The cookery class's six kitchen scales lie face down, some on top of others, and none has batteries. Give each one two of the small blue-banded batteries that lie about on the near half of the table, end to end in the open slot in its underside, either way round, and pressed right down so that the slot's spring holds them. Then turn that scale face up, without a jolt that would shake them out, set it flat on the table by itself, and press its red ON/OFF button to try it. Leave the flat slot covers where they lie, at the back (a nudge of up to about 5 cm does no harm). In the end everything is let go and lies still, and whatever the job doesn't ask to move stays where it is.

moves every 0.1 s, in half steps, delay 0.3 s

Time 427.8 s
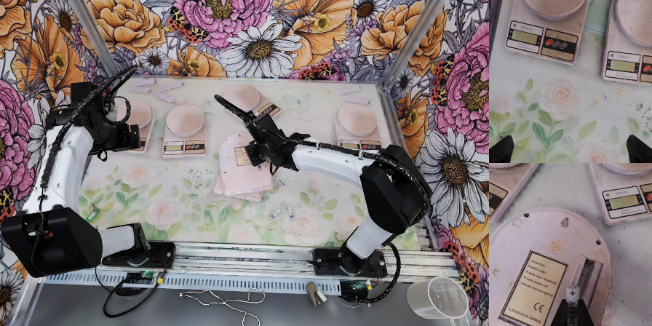C560 R509684372474577558588493547009 L412663362494591540599500515093

R493478548521526515491
R492476542521522515491
R494478532519522513491
R495482522519524513491
R495486512517528513491
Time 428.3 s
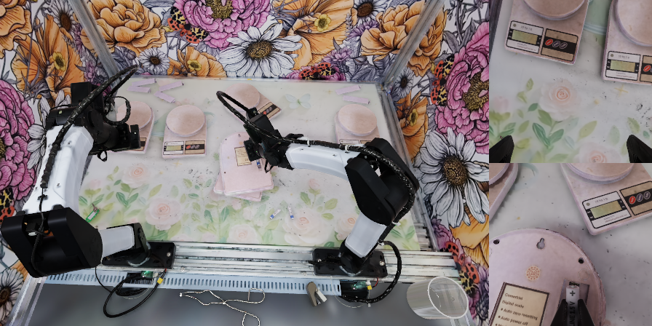C560 R510687379480573566594494534009 L412663362494591540599500515093

R494492508517528511491
R495488510517522511491
R497482514515516509491
R499478516512512507491
R495474518512508507491
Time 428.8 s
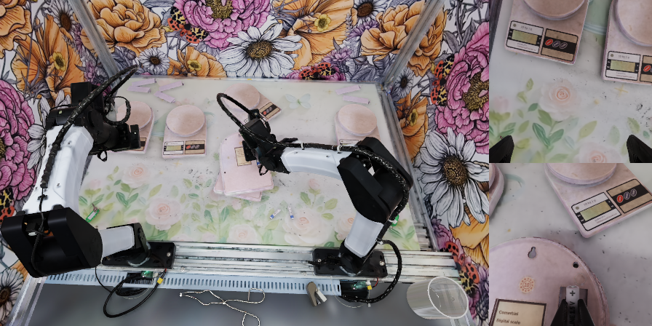C560 R509688380487569571598496522009 L412663362494591540599500515093

R493476516512506505491
R491476515510504505491
R493478512510504505491
R492484508506502504491
R494486506
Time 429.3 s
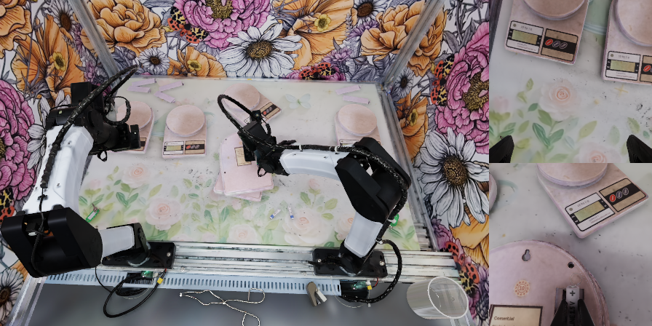C560 R510688380489567573599497517009 L412663362494591540599500515093

R494492504
R496492504
R496494502
hold
hold
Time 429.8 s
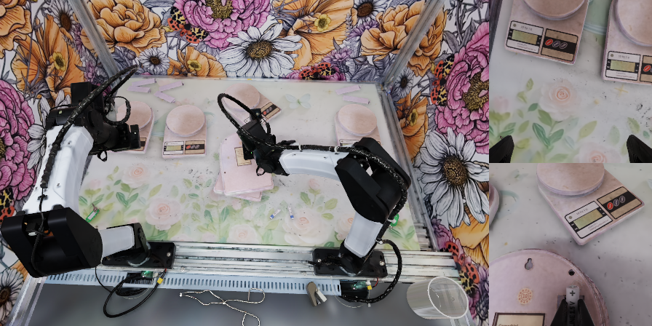C560 R509686381489564576599498515009 L412663362494591540599500515093

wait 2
R500512496
R502524492
R501530488
R505536484
R509530485
R511526487
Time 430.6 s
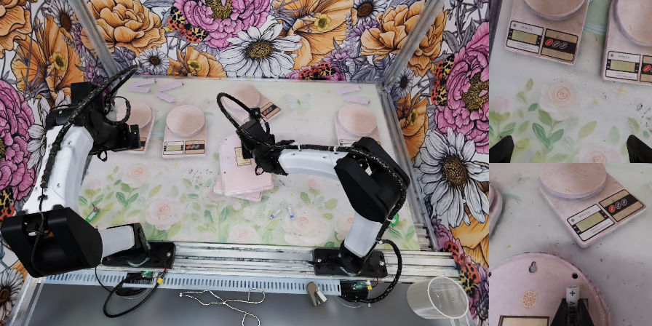C560 R508686382489564576599499516009 L412663362494591540599500515093

R509520487
R511520483
R511518481
R511518477
R511518475
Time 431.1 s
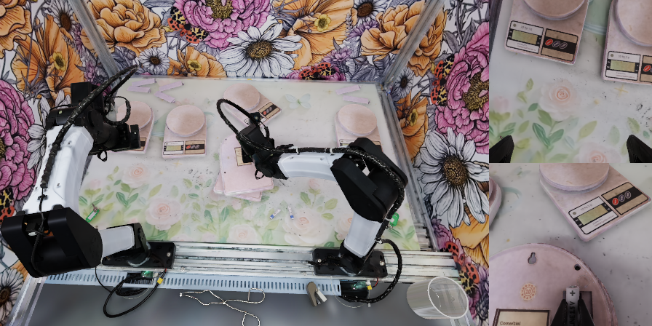C560 R508689380488564576599499516009 L412663362494591540599500515093

R511516473
R510516471494498498491
R509514473494496498491
R507508480494496500491
R505504484
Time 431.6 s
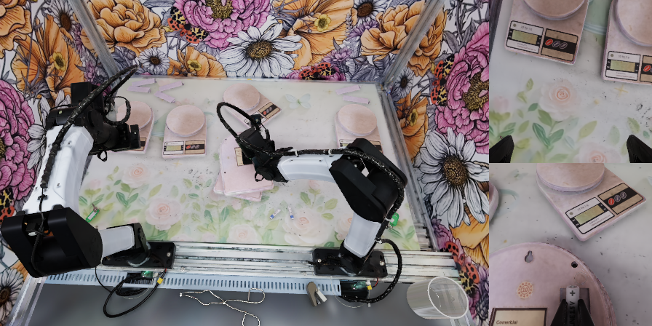C560 R509690379490562578599499514009 L412663362494591540599500515093

R505504484
R507504484
R505504486
R503504490
R502504494
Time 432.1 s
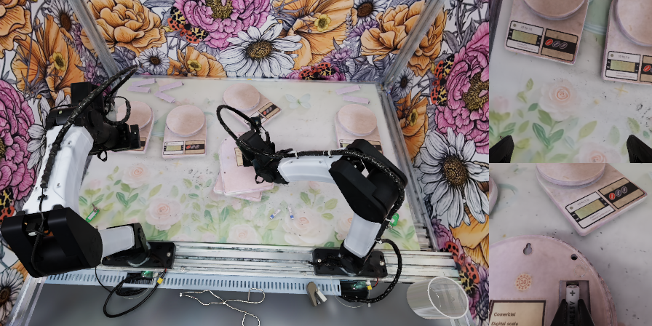C560 R509691378490563577599498514009 L412663362494591540599500515093

R502504496
R502504498
R502504498
hold
hold
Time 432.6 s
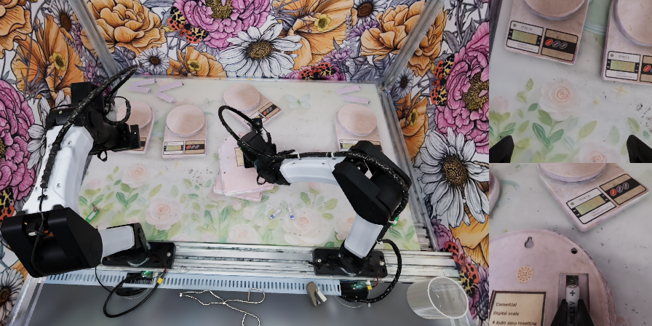C560 R510691377489564576599499515009 L412663362494591540599500515093

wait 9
R502502500500500498514
R502500500500500498507
R500484502486500497505
R498468506472500494500
R499462510462500494500
R497460514458502496500
R505476510454502493500
R506496504449502489500
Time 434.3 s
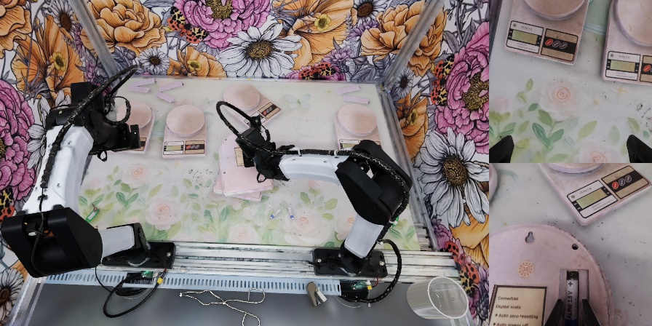C560 R509689376490570570599498517016 L412663362494591540599500515093

R508510500447502487500
R510514497447502487500
R510512499447502489500
R508510500449502489500
R508516500451500491500
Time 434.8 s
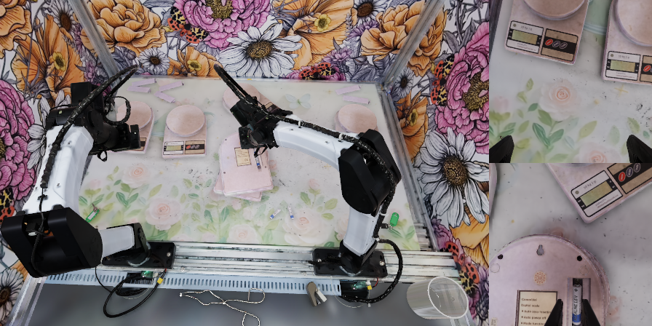C560 R508681379492587549599500516016 L412663362494591540599500515093

R510522497453500491500
R512526495453500491500
R510526497455498488500
R510526495467498492500
R512528491480496493500
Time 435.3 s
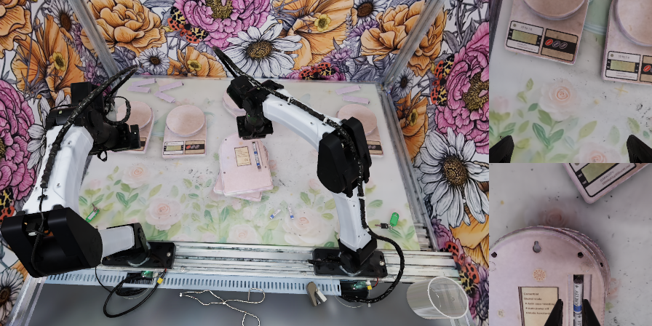C560 R507682381496598522599501514016 L412663362494591540599500515093

R513526489488496495500
R508526502496496496500
R504520508
R503514512
R499508516
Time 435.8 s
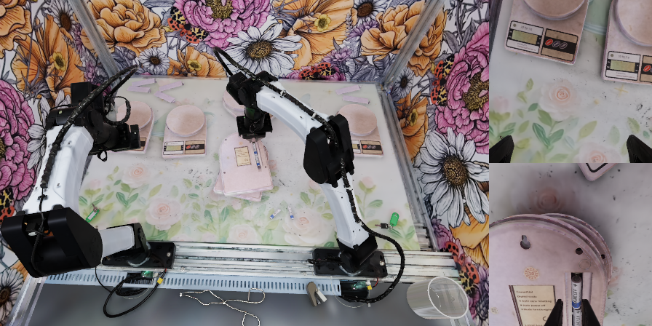C560 R508685379500600505599499514016 L412663362494591540599500515093

R499508516
R499508516
R499508516
R499508516
R501508512
R503506510
R500502508
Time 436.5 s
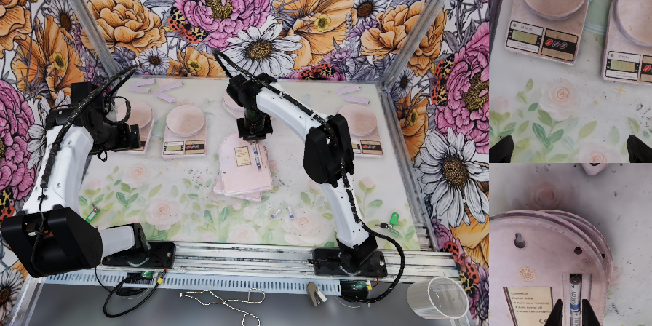C560 R508687379500600505599499515016 L412663362494591540599500515093

R500498506
R500498504
R500496502
hold
hold
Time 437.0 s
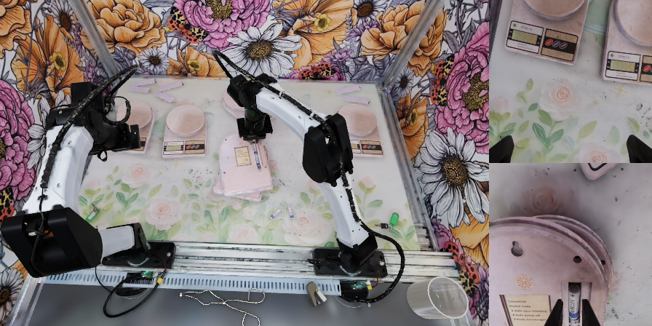C560 R509688380500600505599499515016 L412663362494591540599500515093

hold
hold
hold
R500506500500500500490
R500512500500500500490
R502520500
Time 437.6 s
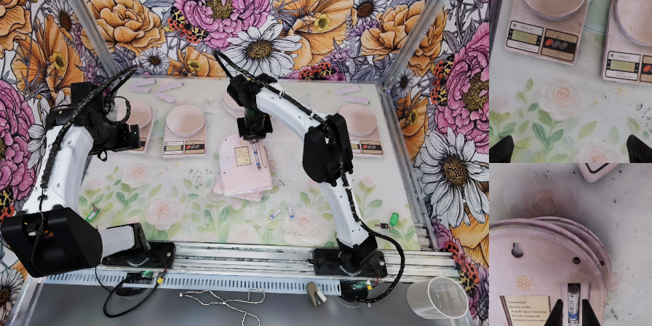C560 R509688380501600505599499515016 L412663362494591540599500515093

R504526498
R509540487494500496500
R511546483490500495500
R509536485490500495500
R513542477486500493500
